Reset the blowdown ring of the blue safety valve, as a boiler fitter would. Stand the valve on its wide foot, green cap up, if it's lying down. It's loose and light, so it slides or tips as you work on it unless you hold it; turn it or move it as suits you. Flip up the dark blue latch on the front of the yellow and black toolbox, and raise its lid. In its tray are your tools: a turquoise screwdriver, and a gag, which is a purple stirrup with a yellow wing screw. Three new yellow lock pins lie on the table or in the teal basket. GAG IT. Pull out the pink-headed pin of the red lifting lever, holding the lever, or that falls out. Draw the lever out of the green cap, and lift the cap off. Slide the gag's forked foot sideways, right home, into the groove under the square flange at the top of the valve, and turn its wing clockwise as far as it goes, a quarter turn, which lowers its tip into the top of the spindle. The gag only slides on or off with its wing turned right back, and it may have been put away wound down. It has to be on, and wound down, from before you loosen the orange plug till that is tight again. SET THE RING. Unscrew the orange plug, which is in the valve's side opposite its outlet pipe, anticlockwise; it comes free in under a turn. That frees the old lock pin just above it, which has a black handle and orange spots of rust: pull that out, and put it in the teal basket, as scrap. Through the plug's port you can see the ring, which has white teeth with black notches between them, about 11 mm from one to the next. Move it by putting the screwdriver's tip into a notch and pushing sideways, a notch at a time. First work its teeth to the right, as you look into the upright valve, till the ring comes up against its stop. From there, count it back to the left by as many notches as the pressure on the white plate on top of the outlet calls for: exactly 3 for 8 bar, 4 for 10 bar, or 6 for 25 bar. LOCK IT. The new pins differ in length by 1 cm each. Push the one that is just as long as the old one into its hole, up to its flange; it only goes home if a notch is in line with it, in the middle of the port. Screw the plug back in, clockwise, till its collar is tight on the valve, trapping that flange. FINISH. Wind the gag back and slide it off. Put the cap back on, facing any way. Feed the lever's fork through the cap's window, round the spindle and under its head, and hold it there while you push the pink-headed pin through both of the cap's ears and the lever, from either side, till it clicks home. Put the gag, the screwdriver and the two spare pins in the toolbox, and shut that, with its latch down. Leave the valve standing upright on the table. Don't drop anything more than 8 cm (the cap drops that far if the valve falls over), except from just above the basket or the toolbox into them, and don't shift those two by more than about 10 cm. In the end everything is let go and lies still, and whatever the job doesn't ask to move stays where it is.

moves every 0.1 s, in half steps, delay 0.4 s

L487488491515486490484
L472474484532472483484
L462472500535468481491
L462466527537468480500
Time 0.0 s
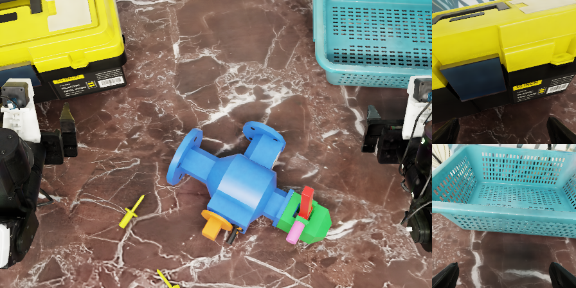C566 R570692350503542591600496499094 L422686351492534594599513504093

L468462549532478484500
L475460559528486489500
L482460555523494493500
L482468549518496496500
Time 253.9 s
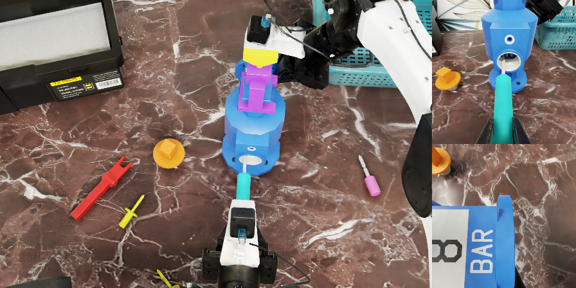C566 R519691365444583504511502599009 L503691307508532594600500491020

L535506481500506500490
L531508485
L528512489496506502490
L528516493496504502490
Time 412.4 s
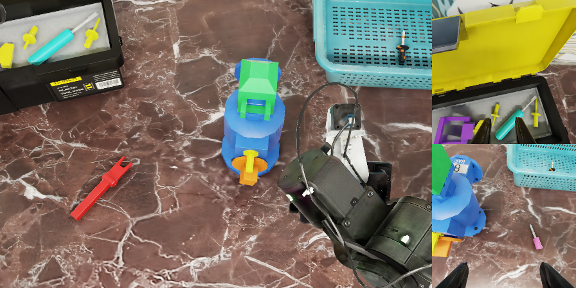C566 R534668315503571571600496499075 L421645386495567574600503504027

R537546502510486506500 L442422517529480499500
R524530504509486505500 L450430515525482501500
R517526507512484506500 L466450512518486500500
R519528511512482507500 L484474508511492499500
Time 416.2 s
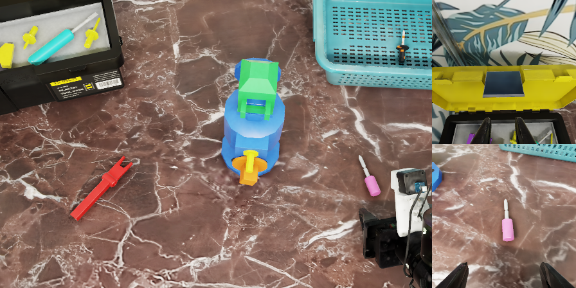C566 R561702311486564575598500518075 L406628390481550584598501521027

L500504500
L500504500
L500504500
L500504500
L496514520498498501540
L491522537498498501540
L490524547500496500535
L491510536502498499513
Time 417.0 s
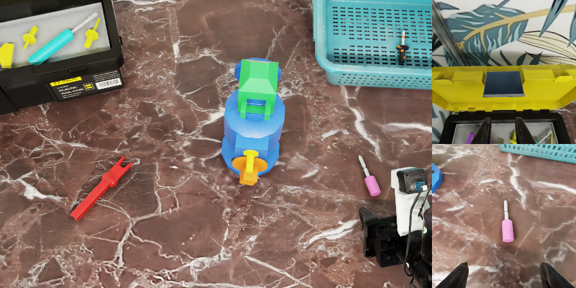C566 R561701311486564575598500518075 L406629390481550584598501521027

L490492525506498499507
L490476520509498500500
L488476521509498500500
L487482520509498500500
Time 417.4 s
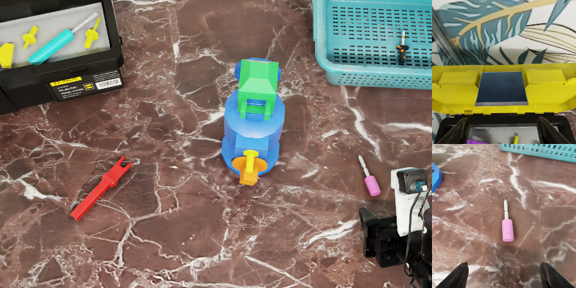C566 R561701311486564575598500518075 L406636395481553582598502522075

L488490517506498499500
L488488517506498499500
L489484519507498501500
L490482520507498501500
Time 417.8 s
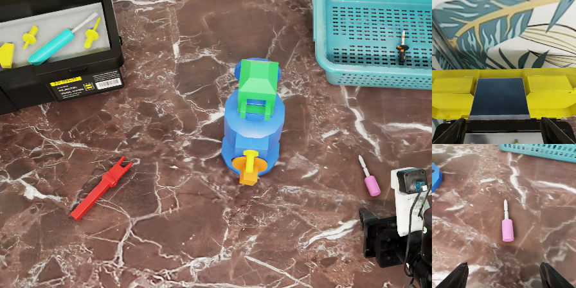C566 R561701311486564575598500518075 L405636399480553583598501522079

L490482516506498499500
L489482510506498499500
L490484503
L491482500
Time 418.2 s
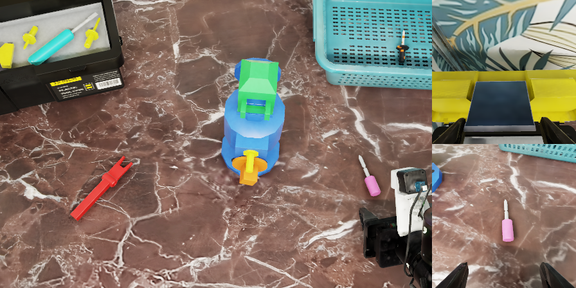C566 R561701311486564575598500518075 L405638401480553582597502522079

L494482501
L494482501
L494484501
L496492500
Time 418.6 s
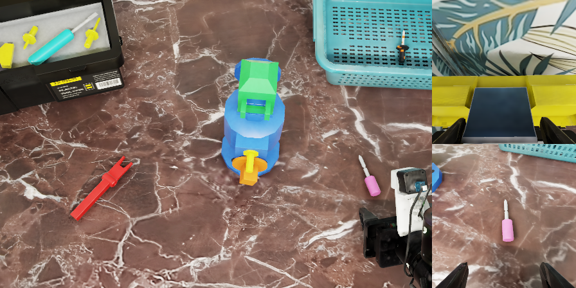C566 R561701311486564575598500518075 L404638403480552583597501523079

hold
hold
hold
hold
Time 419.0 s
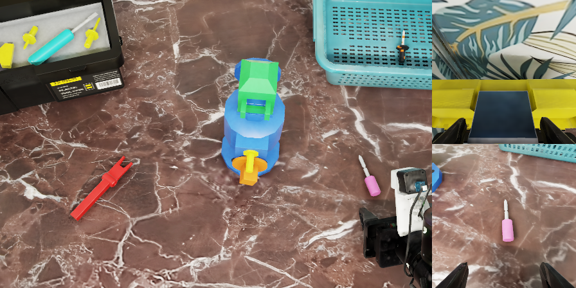C566 R561701311486564575598500518075 L403636403479551584597501523079

L503500501500502500494
L503502501500502500494
L502500499500502500489
L502500499500500500489
L500500500500500500489
L500500500500500500489
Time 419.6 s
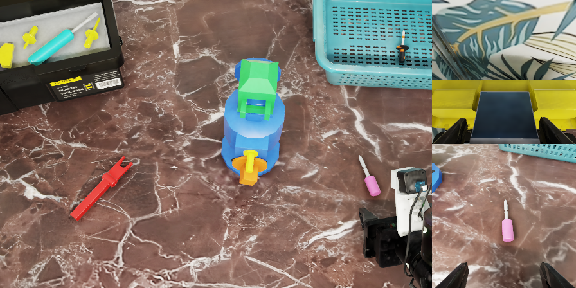C566 R561701311486564575598500518075 L403636403479551584597501524075

L500500500500500500489
L500500500501500502489
L500500500501500502494
L500500500500500500494
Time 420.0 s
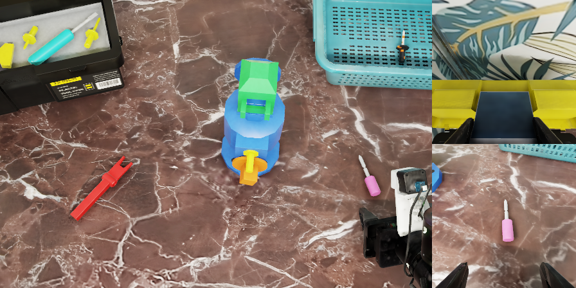C566 R561701311486564575598500518075 L403636403480551584597500523061

L500500500500500500494
L500500500500500500504
hold
hold
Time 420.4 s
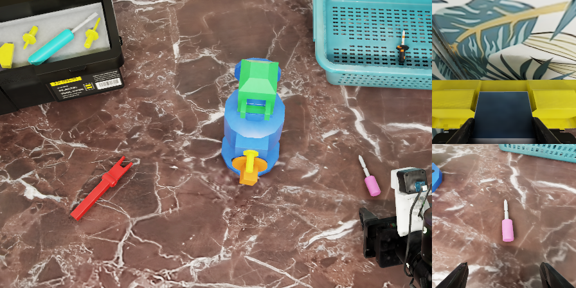C566 R561701311486564575598500518075 L403636403480551584597500523060

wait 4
L503502474511500504500
L509504449521500506500
L514508424530498508500
L517512416533498508500
L513514436528498507500
L511520439530498508500
L512526438533498508500
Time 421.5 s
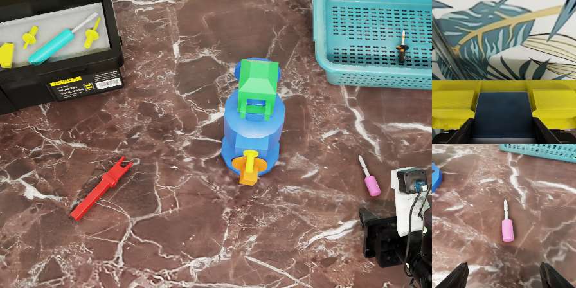C566 R561701311486564575598500518075 L404636398479543588597500523060

L511526441529498508500
L512532438526498507500
L511536441526498507500
L511538441521498506500
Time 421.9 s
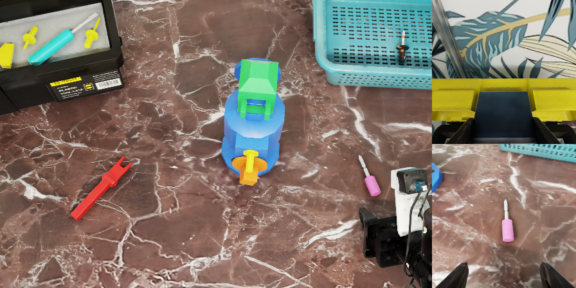C566 R561701311486564575598500518075 L407638386478526594597500523060

L511542441512498503500
L513548440
L511548444
L510556446
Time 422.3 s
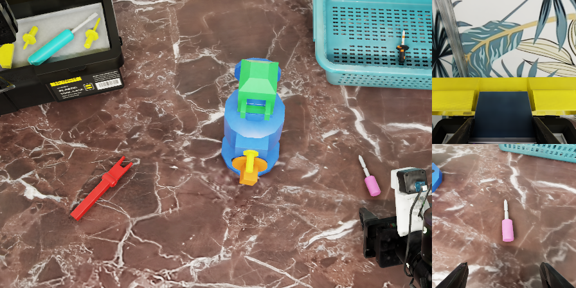C566 R561701311486564575598500518075 L410644376477509597597500523060

L510562448
L509560454
L507568459
L506568466
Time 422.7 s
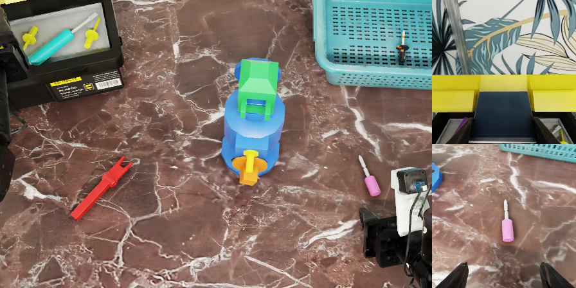C566 R561701311486564575598500518075 L412651366477504597597500523060

L506568471
L505560478
L502546486
L500528491
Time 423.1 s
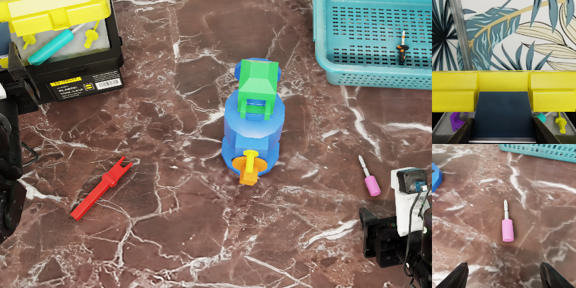C566 R561701311486564575598500518075 L414660359477505597597500523060

L498506496508498503500
L499496498510498502500
L500492500510498502500
L500494500510498502500
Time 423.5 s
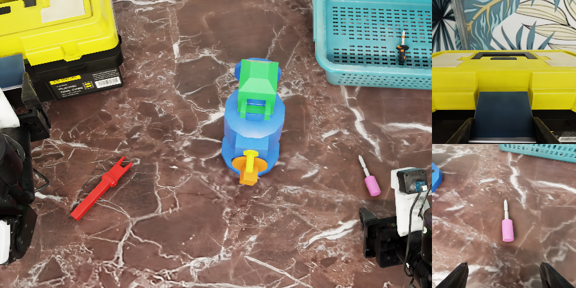C566 R561701311486564575598500518075 L414673354477510597597500523060

L499496498508498503500
L499498498508498503500
L499504498505498502500
L498506496
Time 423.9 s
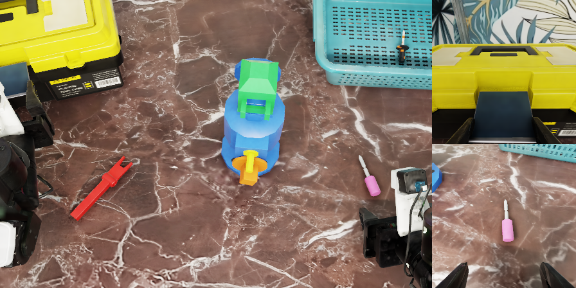C566 R561701311486564575598500518075 L415677354477510597597500523060

L498504496
L498504496
L498504496
L498504496
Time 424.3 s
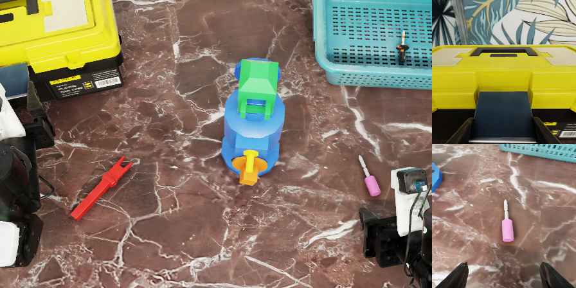C566 R561701311486564575598500518075 L415677354477506597597500523060

L498504496
L498504496
L496504497
L497504499
L497504499
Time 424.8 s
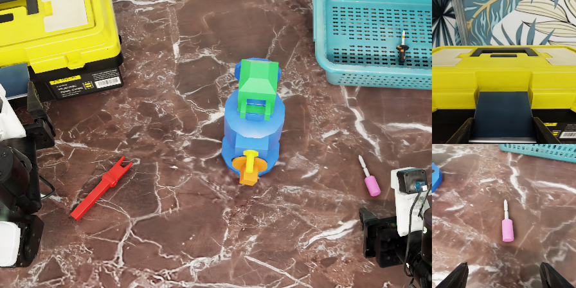C566 R561701311486564575598500518075 L415677354477506597597500523060

L497504499
L497504499
L497504499
L497504499
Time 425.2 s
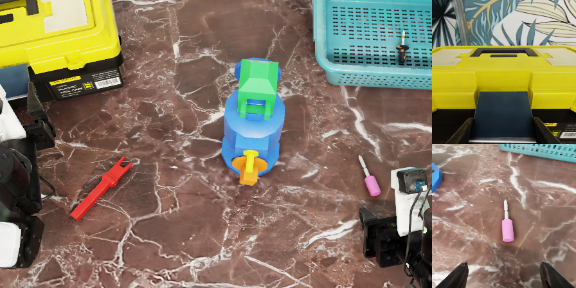C566 R561701311486564575598500518075 L415677353477505597597500523060

L497504499
L497504499
L497504499
L497504499
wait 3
L500502500500498500514
L500502500500500500514
L501502502500500500510
L508490507504506500500
L512488507504506500500
